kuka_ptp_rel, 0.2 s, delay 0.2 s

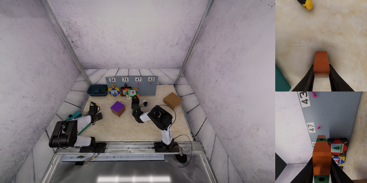R joints 48 111 47 62 45 99, 406 -42 181, 100 4 -1, -1 13 -99, 30. L joints 3 80 26 -8 -7 -13, 279 339 17, 46 14 -87, 29 -96 -1, 29. Camera -142 -67 893, 66 0 -75, 0 -100 0

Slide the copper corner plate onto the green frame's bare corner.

R: GRIP(0.0)
L: PTP_REL {A1 -0.02, A2 0.19, A3 0.41, A4 -0.42, A5 -0.02, A6 0.00}
L: GRIP(22.6)
